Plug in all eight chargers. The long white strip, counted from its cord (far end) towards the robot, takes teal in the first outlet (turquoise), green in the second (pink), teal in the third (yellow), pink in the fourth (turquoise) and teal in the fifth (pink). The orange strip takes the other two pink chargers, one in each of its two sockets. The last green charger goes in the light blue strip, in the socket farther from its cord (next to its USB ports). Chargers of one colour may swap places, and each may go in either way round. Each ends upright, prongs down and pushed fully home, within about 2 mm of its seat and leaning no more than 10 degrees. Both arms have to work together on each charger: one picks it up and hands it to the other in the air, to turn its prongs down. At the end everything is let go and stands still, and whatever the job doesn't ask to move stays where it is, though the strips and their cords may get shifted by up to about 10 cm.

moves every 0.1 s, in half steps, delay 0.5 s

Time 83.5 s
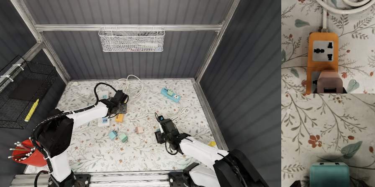C551 R531696329481584551594500535067 L465684368504584554600501492026

L505506503494502499490
L505506503494502499490
L505506503494502499490
L505506503
L501504503
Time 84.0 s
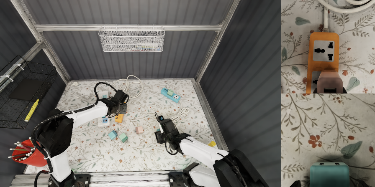C551 R531696329481584551594500535067 L465683367503585552600502491026

L499504502
L499504502
hold
hold
hold
hold
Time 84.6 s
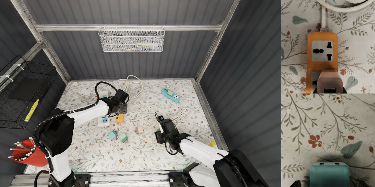C551 R531696329481584551594500535067 L466684367504586550600501491026

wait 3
R500500500500500500460 L500502500500500500520
R500500500500500500460 L500502500500500500520
R501500498500500500477 L500502500500500500515
R500500500500500500487
R501500498500500500487 L499494502
R500500500500500500487 L499494502
R498486499 L500486500503500499517
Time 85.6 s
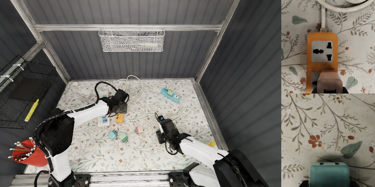C551 R531696329481584551594500535044 L466684367504587550600501491036

R497472501 L498478499503500499517
R483448506505494508490 L499458497503500499510
R465424516510490515490 L499436495
R433414530520480528490 L500416493501500498500
R410414538525474536490 L498402487
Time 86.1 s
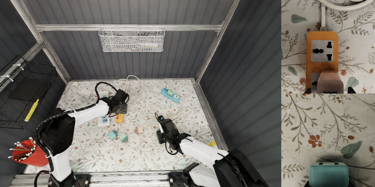C551 R531696329481584551594500535039 L466685367504587549600501491047

R392424541528468542490 L496402475494504490500
R375420550534464548490 L495412465489508484500
R366412558540462554490 L495422450479514473500
R363404563545460557490 L496426444469518466500
R359394565548460561490 L503426437464522458500
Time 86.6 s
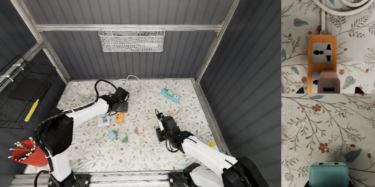C551 R527688331474581552592505538039 L466679368504587549600501491061

R356384566551460563490 L510424432463524453500
R356378563552458566490 L515424423462528450500
R359372558554458567490 L518424418461530449500
R367372552550462564490 L519426421462528450500
R378374542548464561490 L517428424466526452500
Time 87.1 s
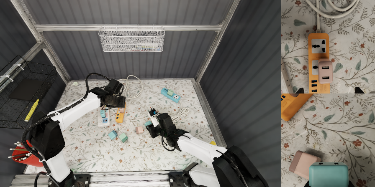C551 R509682336447566553581521556039 L465666365518589541598486488061

R404386529541470552490 L516440433472522460500
R428400520535476544490 L514448441479520469500
R454420508526484531490 L514458453487516478500
R469438501519490523490 L512468463492512486500
R479450497516492516490 L507476472496508491500
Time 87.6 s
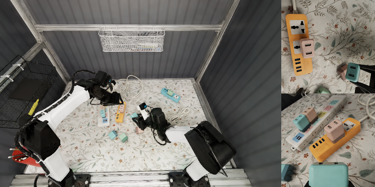C551 R487674347420536548559529576039 L465655358546587519589457484061

R483460497512494512490 L506478478497506494500
R485466498510496511490 L504478481499504495500
R487470499508496510490 L504478481499504495500
R488472500509498508490 L502480485
R492482502506498506490 L502482489
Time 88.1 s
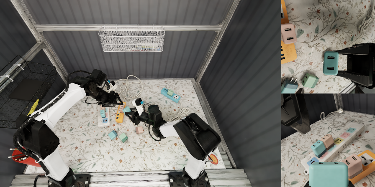C551 R477665351411516543546529584039 L467650352558581506581443483061

R496492500 L501484494
L501490498
hold
R500504500
R502504501 L500504500
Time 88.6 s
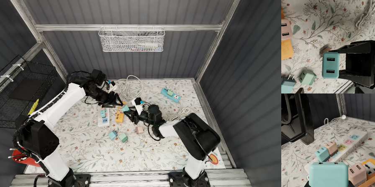C551 R476661350410511542543527586039 L467649350560580504579441483061

R502504501
L500504500
L500504500
L500504500
hold
L500504500
hold
L506516506
L513526510
L517534510
L520542509
L524546507
L525548508
L524548510495498504500
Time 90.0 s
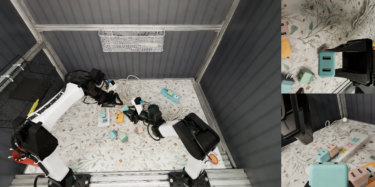C551 R475660350409509541542526587039 L467647350561579505578441481061

L523550512495496504500
L522554510495496504500
L520556509494496506500
L513548510494496506500
L507540511494496506500
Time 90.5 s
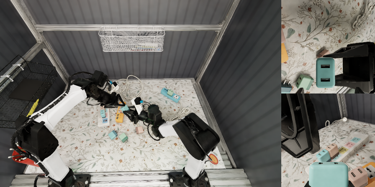C551 R475660350409509541542526587039 L470650350562578505577440480061

L502536508494496506500
L501534505494496506500
L501534505494496506500
L501534505492496505500
L502530504492498505500
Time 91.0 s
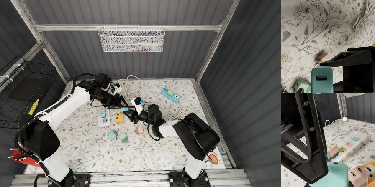C551 R475660350409510541542527587039 L474654351563578506577440479061

L501520503495498504500
L500508500
hold
hold
hold
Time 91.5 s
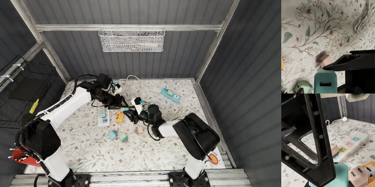C551 R475660350409510541542527587039 L474656352562579505578440481061

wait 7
L502496497
L504494493
L504494493
L503494495
L501492498
L498490499
L499488502
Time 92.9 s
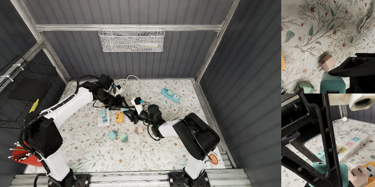C551 R475660350409510541542527587039 L474659352560580504579441483061

L499488502
L499490502
L500490500
L500492500
hold
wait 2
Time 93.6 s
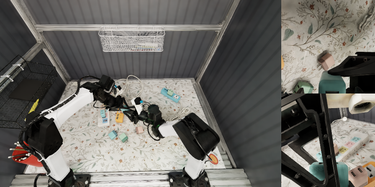C551 R475660350409510541542527587039 L475659351560580504579441483061

hold
L500502500500500500460
L500502500500500500460
L500502500500500500467
L503500499499502497484
L503500499499502497485
